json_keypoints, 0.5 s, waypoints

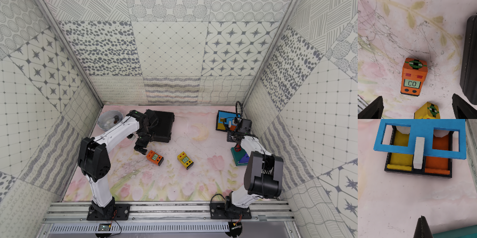R 393 -389 85, 58 -8 -81, -12 -99 1, 0. L 306 132 117, -7 -3 -100, 94 -32 -5, 92. Camera -106 -40 878, 63 -1 -78, -1 -100 1
{"right": {"points": [323.2, -378.8, 182.4, 394.3, -378.8, 85.2, 391.9, -398.6, 85.5]}, "left": {"points": [314.1, 136.2, 236.4, 359.0, 114.0, 113.8, 253.4, 150.2, 119.6]}}

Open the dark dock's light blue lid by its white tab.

{"right": {"points": [343.1, -368.5, 145.6, 443.8, -381.4, 80.9, 439.3, -400.9, 80.9]}, "left": {"points": [322.0, 202.7, 254.6, 374.0, 186.5, 133.9, 263.3, 206.0, 135.9]}}
